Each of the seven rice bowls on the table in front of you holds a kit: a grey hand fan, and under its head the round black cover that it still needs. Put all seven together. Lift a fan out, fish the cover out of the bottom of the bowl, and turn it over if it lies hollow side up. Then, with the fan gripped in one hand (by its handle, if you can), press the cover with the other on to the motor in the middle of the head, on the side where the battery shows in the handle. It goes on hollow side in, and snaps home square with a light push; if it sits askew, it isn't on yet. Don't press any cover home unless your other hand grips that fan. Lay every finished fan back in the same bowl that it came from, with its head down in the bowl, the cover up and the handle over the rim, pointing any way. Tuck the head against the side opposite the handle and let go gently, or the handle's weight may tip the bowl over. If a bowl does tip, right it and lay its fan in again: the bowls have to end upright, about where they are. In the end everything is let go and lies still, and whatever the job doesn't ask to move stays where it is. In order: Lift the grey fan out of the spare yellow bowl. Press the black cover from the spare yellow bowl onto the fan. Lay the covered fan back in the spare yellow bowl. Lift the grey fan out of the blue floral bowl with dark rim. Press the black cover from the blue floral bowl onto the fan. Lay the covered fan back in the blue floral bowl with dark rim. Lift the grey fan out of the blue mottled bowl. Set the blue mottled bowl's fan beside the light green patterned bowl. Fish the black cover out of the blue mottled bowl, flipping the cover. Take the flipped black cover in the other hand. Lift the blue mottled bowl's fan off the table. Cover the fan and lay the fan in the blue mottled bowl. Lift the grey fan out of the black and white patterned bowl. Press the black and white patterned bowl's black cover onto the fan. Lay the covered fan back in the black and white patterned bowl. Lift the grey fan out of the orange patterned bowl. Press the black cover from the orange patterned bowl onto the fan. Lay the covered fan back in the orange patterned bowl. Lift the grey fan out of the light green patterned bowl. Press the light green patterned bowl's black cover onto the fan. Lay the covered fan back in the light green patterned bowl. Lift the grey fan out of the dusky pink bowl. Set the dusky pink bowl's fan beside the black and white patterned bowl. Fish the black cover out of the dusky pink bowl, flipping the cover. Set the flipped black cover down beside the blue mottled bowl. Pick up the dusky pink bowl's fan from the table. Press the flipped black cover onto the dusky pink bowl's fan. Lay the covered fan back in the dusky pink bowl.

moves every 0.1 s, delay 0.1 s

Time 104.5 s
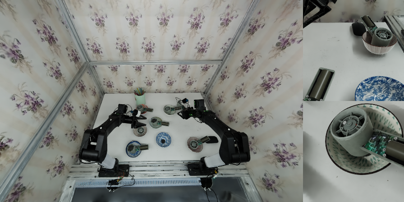C549 R560688378451570552581514557049 L493673350599516496496498400047

R483499467488502486500
R484497468489503486500
R484497468489503486500
R484497466489503486500
R485497467490503487500
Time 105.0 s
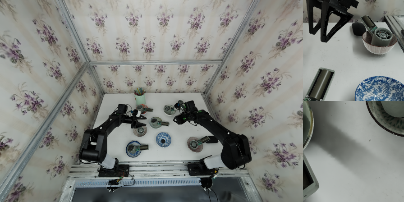C549 R551690365463585538582511557049 L493673350599516496496498400047

R485498467489503487500
R484499466489504486500
R484500468489504486500
R484504466488503485500
R486506465487504484500
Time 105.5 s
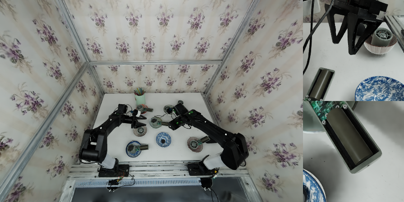C549 R541691350475594524582507557049 L493673350599516496496498400047

R487504468488504485500
R486503467488503485500
R487503467488503486500
R491502473491503488500
R493505477492503489500
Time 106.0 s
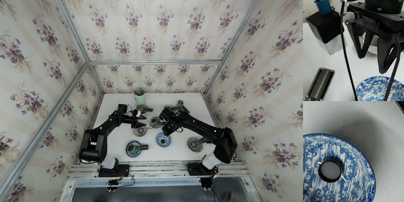C549 R531694338489599509582504557049 L493673350599516496496498400047

R495506482493503490500
R493506485494502491500
R496504489497501493500
R498504493498501495500
R500505497500501496500
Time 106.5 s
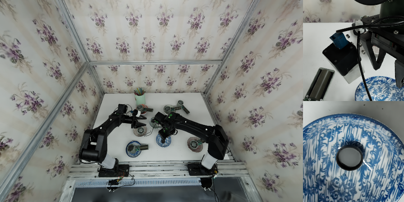C549 R528697331498600500583502555049 L493673350599516496496498400047

R500507499500500497500
R500509499500499497500
R500509499500499497500
R500510498500499497500
R500511498500499497500
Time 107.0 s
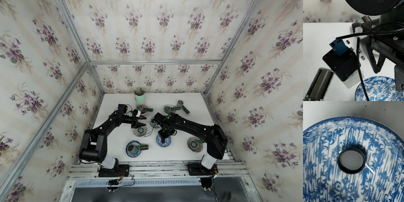C549 R527699331498600500584502554049 L493673350599516496496498400047

R501510498500499497500
R501508499500499497500
R501505499500499497500
R502503498500499497500
R502503498500499497500
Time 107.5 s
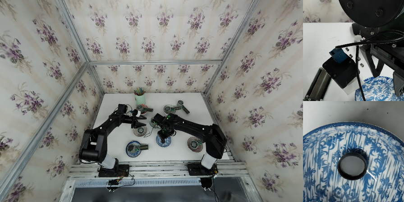C549 R527701332498600500584502554049 L493673350599516496496498400047

R503503498500499497500
R503503498500499497500
R503503498500499497500
R503502498500499497500
R503501499
R503500499
R502500499
